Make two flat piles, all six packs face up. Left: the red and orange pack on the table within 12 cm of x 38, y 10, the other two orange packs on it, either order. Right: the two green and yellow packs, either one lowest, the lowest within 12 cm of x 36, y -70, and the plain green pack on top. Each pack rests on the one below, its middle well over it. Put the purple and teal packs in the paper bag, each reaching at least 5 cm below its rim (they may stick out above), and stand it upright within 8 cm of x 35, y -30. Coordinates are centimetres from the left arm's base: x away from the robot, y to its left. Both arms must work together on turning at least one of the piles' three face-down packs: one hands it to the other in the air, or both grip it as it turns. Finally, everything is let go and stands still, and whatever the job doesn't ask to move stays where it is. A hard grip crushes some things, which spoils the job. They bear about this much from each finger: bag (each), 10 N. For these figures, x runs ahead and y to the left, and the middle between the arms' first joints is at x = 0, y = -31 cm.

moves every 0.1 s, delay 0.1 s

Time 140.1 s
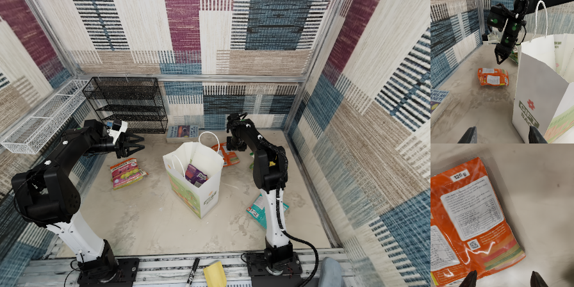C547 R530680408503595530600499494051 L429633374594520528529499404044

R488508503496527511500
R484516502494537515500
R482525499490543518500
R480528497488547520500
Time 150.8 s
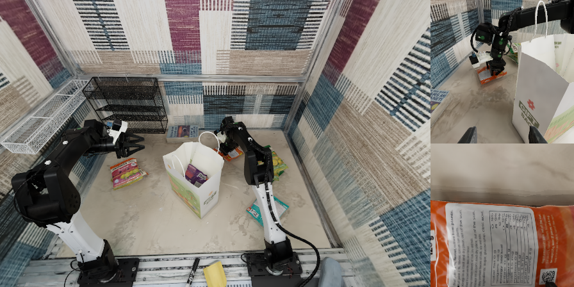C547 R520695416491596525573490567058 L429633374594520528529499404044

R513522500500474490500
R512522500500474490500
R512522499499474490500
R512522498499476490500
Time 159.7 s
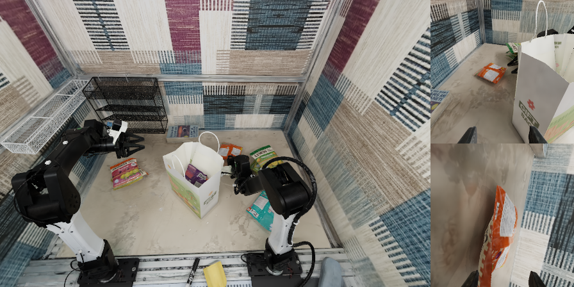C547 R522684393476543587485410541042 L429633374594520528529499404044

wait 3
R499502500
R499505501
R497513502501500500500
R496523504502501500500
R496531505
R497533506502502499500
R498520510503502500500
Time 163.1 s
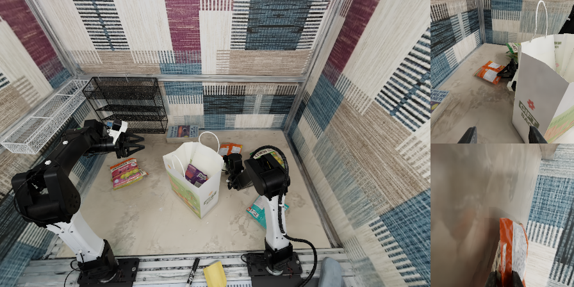C547 R517694405476540588484408537012 L429633374594520528529499404044

R501502499
R500502499
R500502499
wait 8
R500497499
R500493499
R500481499
R500469499
R500453499
R500439501503500501500
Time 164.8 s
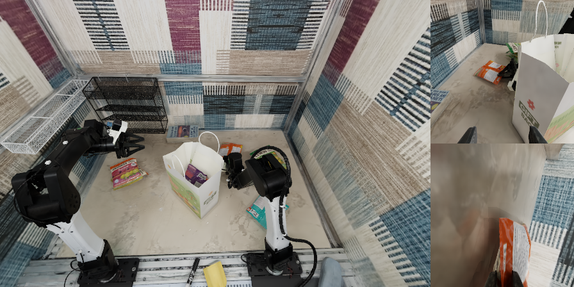C547 R517694404477544587483410541012 L429633374594520528529499404044

R499428505504500503500
R499421508505499506500
R502424512499498513500
R506433513492496519500
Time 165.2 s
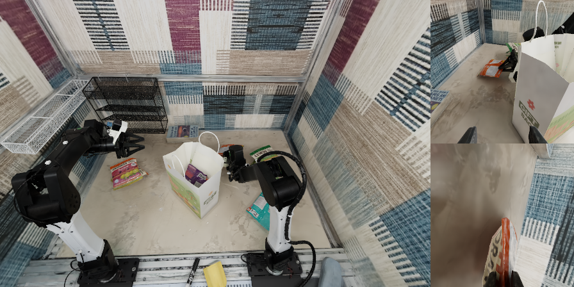C547 R518682404477549584484413546012 L429633374594520528529499404044

R507446511482493526500
R503457506474490530500
R491462498469488534500 L512504509501502502500
R479467492467486536500 L524508518502504504500
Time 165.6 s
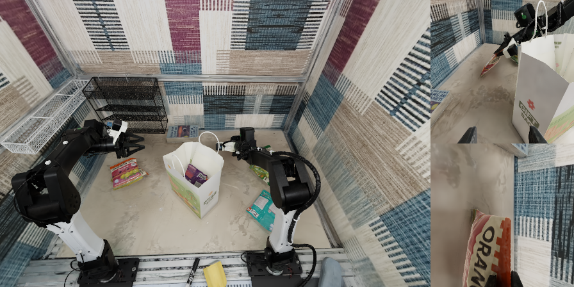C547 R524667412464556575503421561011 L429633375594520528529499404044

R468479484463485537500 L542515534505506508500
R463485478460484538500 L556522547507507512500
R458481475460485538500 L560524557509507514500
R455473474461485539500 L559523561510505515500
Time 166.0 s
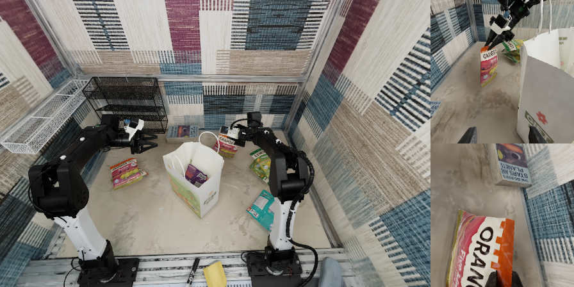C547 R518660413438561550518449584011 L444637383595525519519503402044

R451467471462486539500 L549520555510503514500
R446468468460487539500 L542519547508502513500
R441473464460487537500 L528514533506500511500
R436474464461487536500 L519512523504500509500
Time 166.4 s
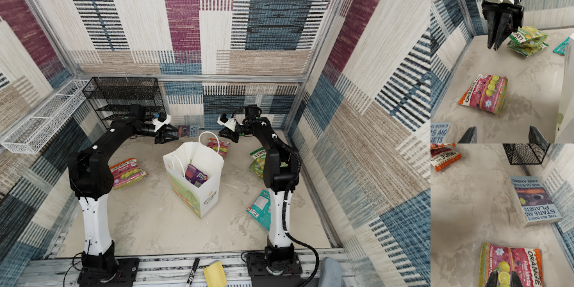C547 R506653410416548524521488597011 L461643399593534514510514402044

R445475468470488529500 L508509511501499506500
R458475476479490523500 L503506507501499504500
R478482485487493515500 L500506504501499503500
R489488491493495510500 L501505504502499503500
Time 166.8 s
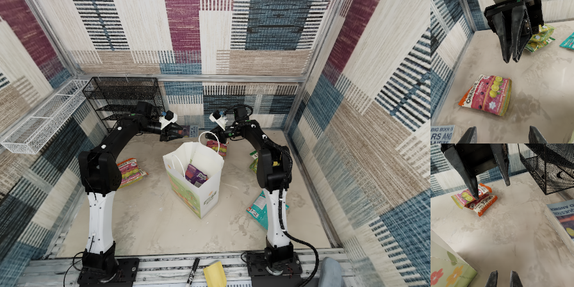C547 R491649402405530505512522597011 L464645402591538514509515402044

R495492493497496507500 L501504504502499502500
R496495494499497505500 L501503504502499502500
R496497493500497504500 L501503504
R497496493500497503500 L501502503
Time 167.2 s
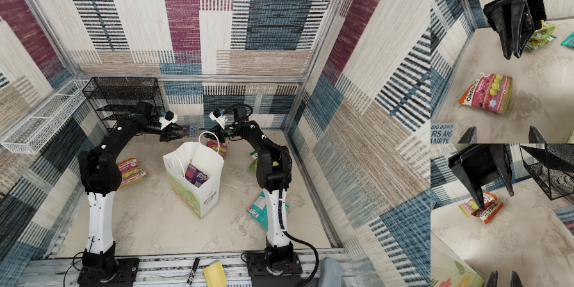C547 R490647402403526503511527596011 L464645403591539515510515402044

R497494494501497503500 L502501502
R497493495502497502500 L502499502
R498494497 L501498501
R498496497
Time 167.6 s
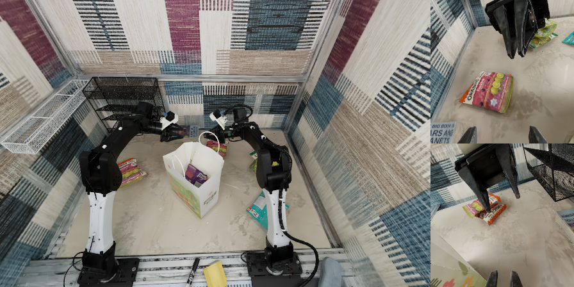C547 R490647401403523501508528596011 L464646403590540516510516402044

R498496498
R499497499
R500497499
R500497500
